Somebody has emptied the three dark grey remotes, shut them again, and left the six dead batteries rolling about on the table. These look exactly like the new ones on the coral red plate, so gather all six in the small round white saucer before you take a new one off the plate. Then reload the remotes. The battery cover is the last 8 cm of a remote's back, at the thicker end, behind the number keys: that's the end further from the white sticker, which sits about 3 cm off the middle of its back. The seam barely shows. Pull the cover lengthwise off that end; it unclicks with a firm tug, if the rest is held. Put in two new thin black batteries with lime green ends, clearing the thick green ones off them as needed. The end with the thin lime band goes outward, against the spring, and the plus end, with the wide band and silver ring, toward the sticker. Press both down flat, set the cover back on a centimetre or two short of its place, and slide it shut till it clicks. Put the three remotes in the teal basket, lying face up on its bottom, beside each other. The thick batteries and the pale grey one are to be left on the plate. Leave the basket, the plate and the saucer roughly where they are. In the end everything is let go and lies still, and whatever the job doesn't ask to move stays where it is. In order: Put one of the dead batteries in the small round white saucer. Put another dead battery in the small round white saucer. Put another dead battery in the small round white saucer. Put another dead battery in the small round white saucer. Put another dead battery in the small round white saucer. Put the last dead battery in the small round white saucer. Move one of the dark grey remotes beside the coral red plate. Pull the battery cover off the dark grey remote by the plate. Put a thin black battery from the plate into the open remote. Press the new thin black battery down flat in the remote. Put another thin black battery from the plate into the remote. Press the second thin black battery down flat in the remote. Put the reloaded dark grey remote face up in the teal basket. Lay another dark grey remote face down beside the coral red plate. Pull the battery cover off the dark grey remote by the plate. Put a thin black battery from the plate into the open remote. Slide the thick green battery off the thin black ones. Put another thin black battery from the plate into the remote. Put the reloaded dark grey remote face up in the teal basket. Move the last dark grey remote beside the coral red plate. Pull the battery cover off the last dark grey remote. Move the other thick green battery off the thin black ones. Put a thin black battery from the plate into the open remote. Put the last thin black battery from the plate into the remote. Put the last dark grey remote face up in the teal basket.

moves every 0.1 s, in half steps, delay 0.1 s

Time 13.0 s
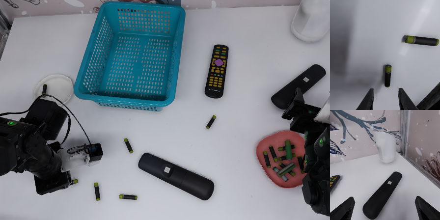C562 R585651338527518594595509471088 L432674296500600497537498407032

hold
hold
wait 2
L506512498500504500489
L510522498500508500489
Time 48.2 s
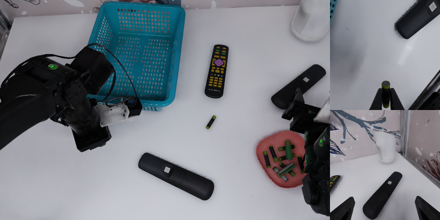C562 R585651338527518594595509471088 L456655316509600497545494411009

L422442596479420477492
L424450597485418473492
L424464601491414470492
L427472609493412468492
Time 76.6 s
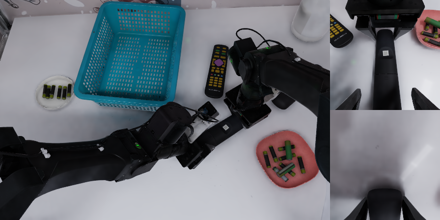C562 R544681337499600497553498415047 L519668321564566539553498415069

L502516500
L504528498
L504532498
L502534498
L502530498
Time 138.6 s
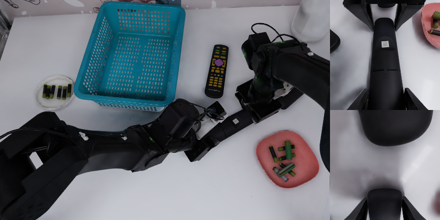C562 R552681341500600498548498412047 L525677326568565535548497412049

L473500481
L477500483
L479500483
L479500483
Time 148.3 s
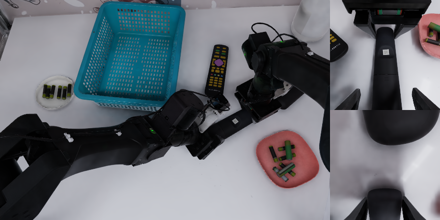C562 R551680341498600497549499413047 L526667327566567535550496413071

R490390504522490509490 L482384497478492495500
R484356505537486518490 L468382497460488490500
R478334507547482524490 L460378498447484484500
R474334505556478534490 L452372496433484477500
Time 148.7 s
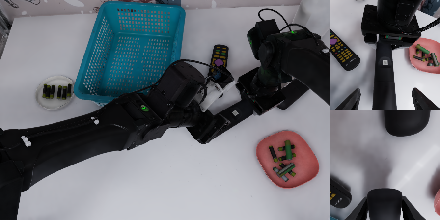C562 R548667342491599507552511415047 L525648330568566533553487416071

R466340507562474539490 L449372486425484471500
R464352512566474547490 L449384480416488464500
R461350522572472553490 L451394474410490458500
R453358526577472559490 L461412474408494450500
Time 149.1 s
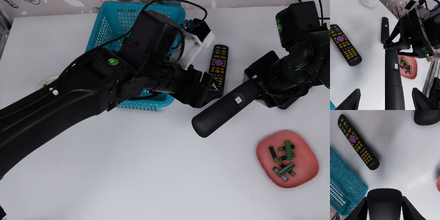C562 R544645341469590530554543428047 L518629335575563521558454432071

R449360530581470564490 L471420477409494444500
R445380528581470568490 L483442481415498438500
R445388530583470570490 L491458486423500433500
R447404528579474569490 L496480490433502433500
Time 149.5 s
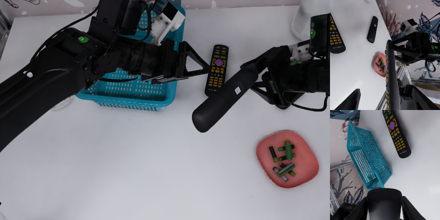C562 R539633341440564548542576451047 L512621336588547505546418466071

R451404528579476569490 L500484498445502432500
R459400524575480563490 L506472504461502434500
R467396521571482557490 L508466508473502437500
R477406519560486545490 L508466508484504449500
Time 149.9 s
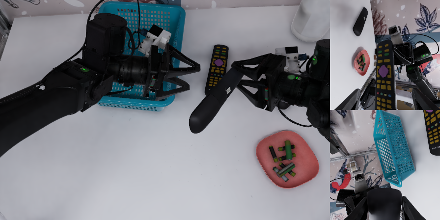C562 R532632343421531553519594473047 L511626337598521500521402498071

R485418513550490536490 L504472506490504460500
R494422506541494522490 L500470500497506474500
R498428504535498514490 L496472496503504484500
R502440502526500509490 L494484494504504492500
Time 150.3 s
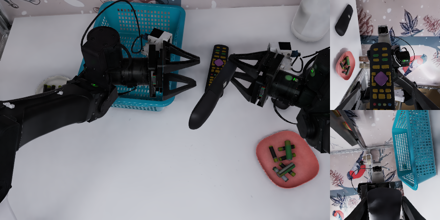C562 R529627344415510551504599487047 L513624339600504499504400505071

R504456502520502505490 L496496494
R504466504516504503490 L496502494
R506470504514504503490 L496504494
R506474504512504503490 L496506496
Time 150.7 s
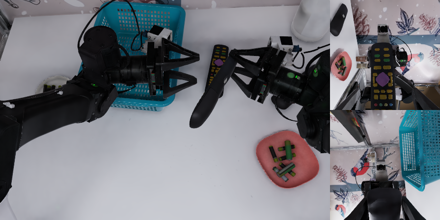C562 R529623344414505551502600493047 L512622339600501498501400504071

R506480504510504502490 L498506498
R504488504506504500490 L498504498
R502494502
R502496500
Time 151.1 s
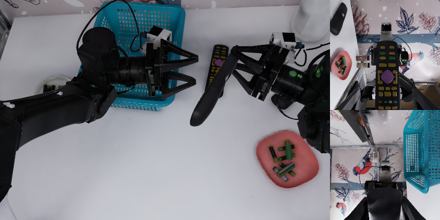C562 R529621344414502551501600497047 L512622338600501498501400504071

hold
hold
hold
hold
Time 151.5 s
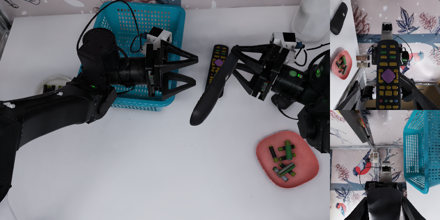C562 R530621345414502552501600497047 L512622338600501497501400504071

hold
L513496487
L527492475502502498500
R500504500 L540490464
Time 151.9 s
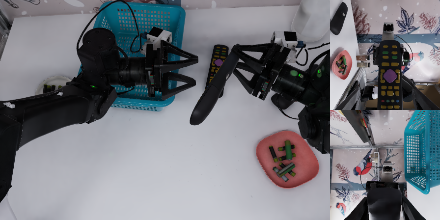C562 R530620344415502552501600498047 L512623338600501497501400504071

R500504500 L552486458
L547484466
L535482478504496498500
L518482493504494498500
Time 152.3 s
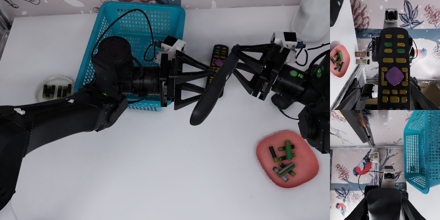C562 R530621344415502552501600497047 L519623331600501493502400505071

L508482500504494498500
L506482498504496498500
L506482498504496498500
L506482496
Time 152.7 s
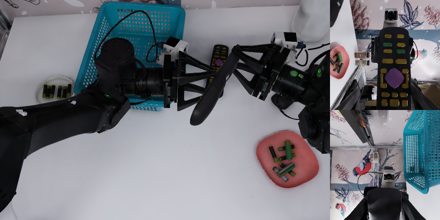C562 R530621344415502552501600497047 L520623331600501495502400505071

L504482496
L502482496
L500486498
L498492500
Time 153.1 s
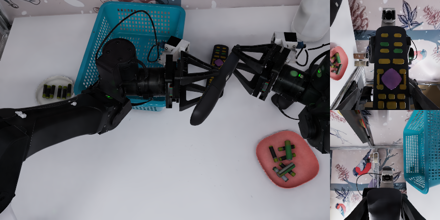C562 R530621344415502552501600497047 L521622331600501496501400504071

hold
hold
L500500500500500500460
L500498500500500500460
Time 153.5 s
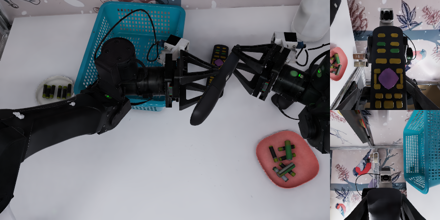C562 R530621344415502552501600497047 L521621331600501496501400503062

L500500500500500500460
L500502500500500500460
L500502500500500500460
L500502500500500500460
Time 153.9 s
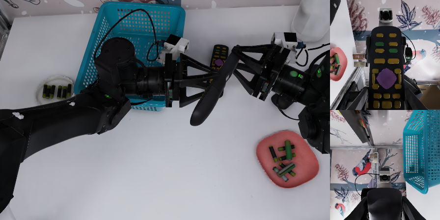C562 R530621344415503552501600497047 L521621331600500496501400503049

hold
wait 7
R500498500500500502527
R500498500500500502527
R500498500500500502524
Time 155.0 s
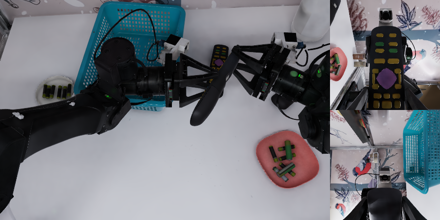C562 R530621344415502552501600497060 L521621331600501496501400503049

hold
R500506500
R500508500
R519508487 L484504507504498510490
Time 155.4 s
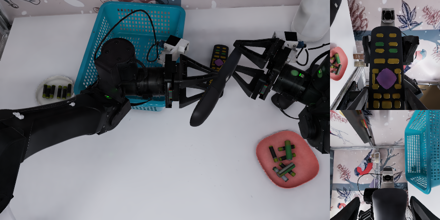C562 R530620344415501552499600497072 L521622330600501496501400503049

R541508474 L467510513507494520490
R561526475497508486500 L439520525514490539490
R571538481495514476500 L415522536520486553490
R548580506486518455500 L406526548527484567490
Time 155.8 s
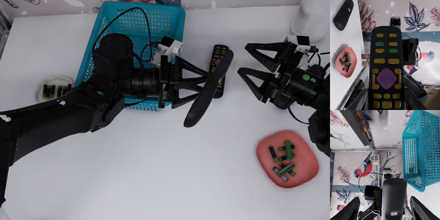C562 R537621343417503556502600498072 L516625333599513500513401501049

R529624527473522437500 L406538548527484577490
R521652523464520419500 L408556552526484583490
R520662509462514408500 L406570552522484587490
R529666475456502402500 L409576578524480583490
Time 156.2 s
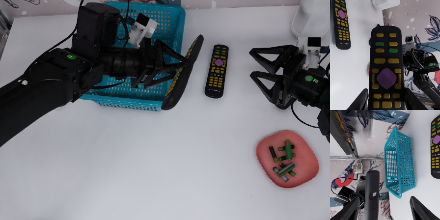C562 R542631347429527564528596491072 L503626344589543516545412488049

R536664448451490398500 L415586608526478581490
R543646422449476398500 L432592633527476577490
R546630404448464400500 L446584647529474573490
R553608380446454404500 L462574648533474571490
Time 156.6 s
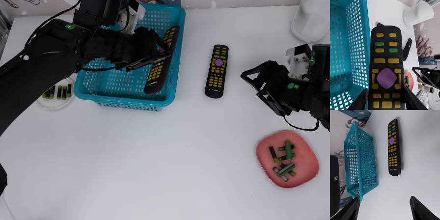C562 R546649343449566555568570478072 L493636361565568534576437482049

R560592359442448408500 L468568648537472570490
R560570357440440415500 L473588617521480559490
R558548363439434423500 L480610585502488550490
R553530380443438434500 L482618545486494537490
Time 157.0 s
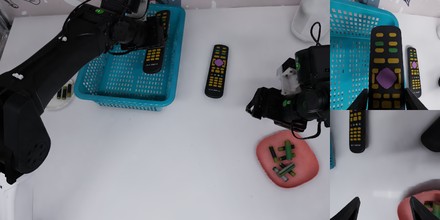C562 R553659328474592530594531486072 L490647384538577552592465484049

R549526386443444444500 L483614517479496527490
R540522398452456456500 L484586499479498517490
R532514416458466466500 L490560494484498511490
R523510439469476477500 L494530500492498506490
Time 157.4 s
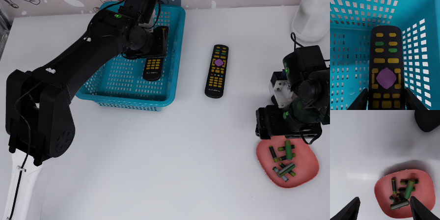C562 R559661317493599509600506506072 L488664387527585545596477487049

R514506455475486487500 L496516500496498504490
R508506466480490491500 L496512502
R505506470482494495500 L496512502
R503506474484494495500 L498512502
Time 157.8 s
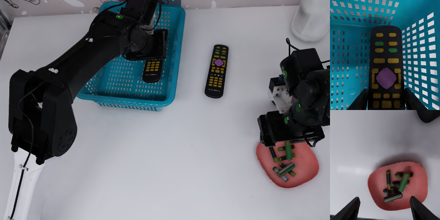C562 R561661314499600504599501512072 L487665387525586544597478488049

R501506474484496497500 L498512502
R501506476486496497500 L498512502
R501504482490498498500 L498510500
R501500488494498498500 L498508498
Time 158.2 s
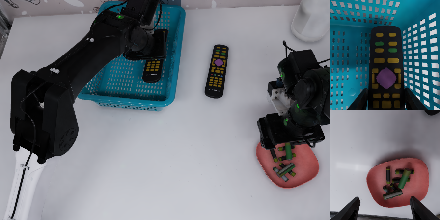C562 R561662311500600499599500514072 L487666387525587544597478488049

R500500496
hold
hold
hold
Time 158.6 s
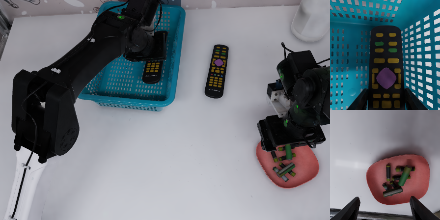C562 R561661310501600497599500514072 L487667387524587543597479488049

L500504500498500500490
L498510500498498502490
L500520498
L498530498
L498534498
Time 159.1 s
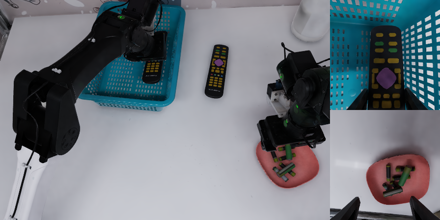C562 R561661310501600497599500514072 L487667387523587543597479489049

L498538498
L500536498
L500534500
L500532500
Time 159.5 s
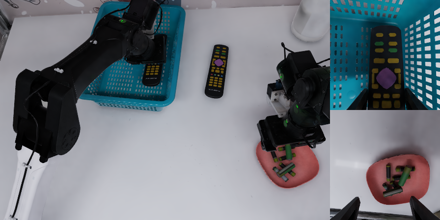C562 R561661310501600497599500514072 L487670387523588542597480489049

L500532500
L500526498
L500520498
L500518498
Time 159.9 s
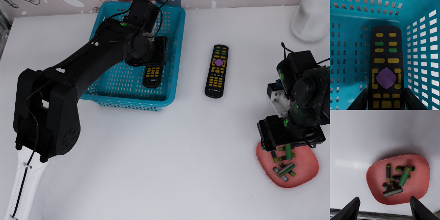C562 R561662310501600497599500514072 L487673387523588543597480489049

L500514498
L500516498
L500516498
L500514498
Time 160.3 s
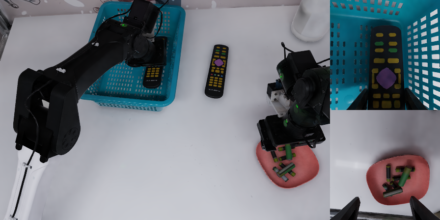C562 R561662311501600497599500514072 L487673387523587543597480489049

L500508498
L500504500
hold
hold
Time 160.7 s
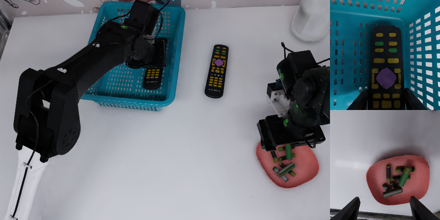C562 R561662311501600497599500514072 L487674387523588543597480489049

hold
L500502498498500500514
L500502498500500500507
L500502498500500500506
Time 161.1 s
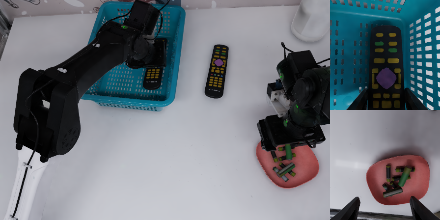C562 R561662311501600497599500514072 L487674387523587543597480489054

hold
hold
hold
hold
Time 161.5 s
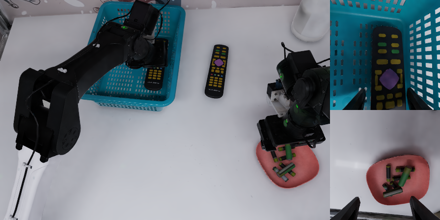C562 R561662311501600497599500514072 L487675387523587543597480489056

hold
hold
L500480500
L500464500
L500432500502502498500
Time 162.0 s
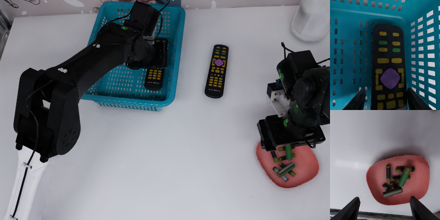C562 R561662311501600497599500514072 L487675386523588542597480489056

L502400502506502496500
L508358502520500491500
L512326495531500485500
L555332470530504495500
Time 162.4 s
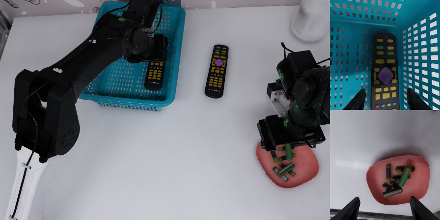C562 R561662311501600497599500514072 L487667387524587544597479489056

L598350454528506507500
L637402436523508519516
L647454419517508525516
L631520418515502531509
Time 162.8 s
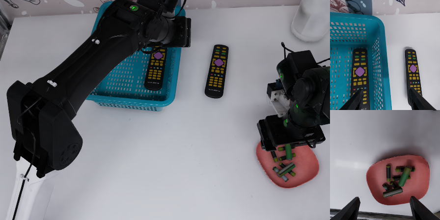C562 R561662311501600497599500514072 L506641380527577558596481479067

L609560427519498533500
L574596451517494527500
L553610478517492515500
L528610507514490505500
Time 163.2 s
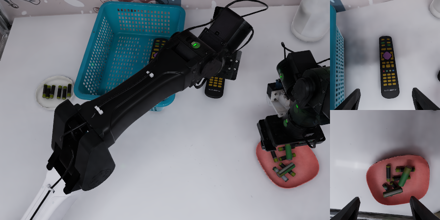C562 R561662311501600497599500514072 L527651364520576561596497472071

L511600526514488499500
L505570530512490495500
L509544526512494493500
L509514522510496494500
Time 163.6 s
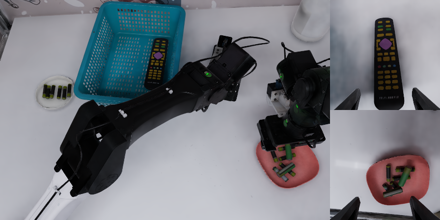C562 R561662311501600497599500514072 L529668364515576563597502474071

L507502518508496494500
L503502514506496498500
L498504510
L496506510
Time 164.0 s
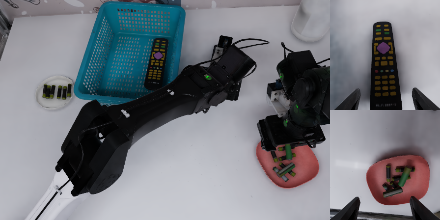C562 R561662311501600497599500514072 L530669365517573566597500475071

L496508508
L496508506
L498502506
L500498504
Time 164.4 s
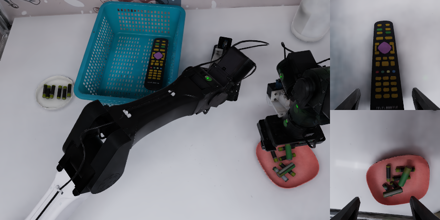C562 R561662311501600497599500514072 L530670366516573566597501476071

L500494504
L500494504
L500494502
L500496502
L500494502
L500496502
L500496502
L502496502
L502496500
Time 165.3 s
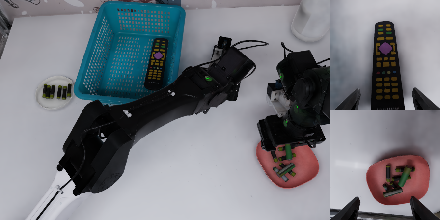C562 R561662311501600497599500514072 L530670366516573567597501476071

hold
L500504494498498500500
L500504490498496500500
L500512490
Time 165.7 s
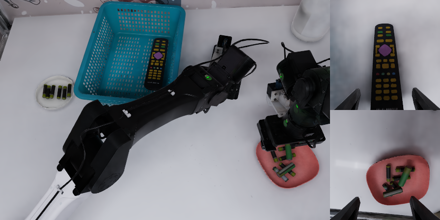C562 R561662311501600497599500514072 L530669366516572567597500477071

L500518490
L498524492
L498530492
L498538492
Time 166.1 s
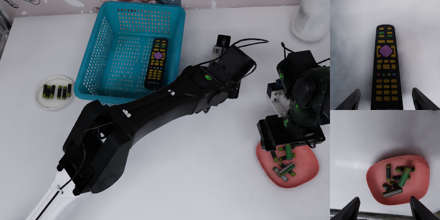C562 R561662311501600497599500514072 L530669367516572568598499479071

L496542492
L496536492
L496530490
L498522490
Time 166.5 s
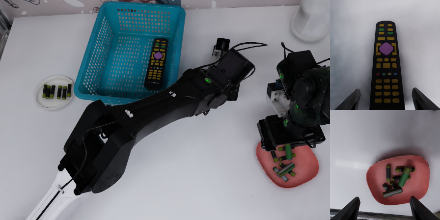C562 R561662311501600497599500514072 L530672367516572568598499479071

L498520490
L498518492
L496518492
L496516492
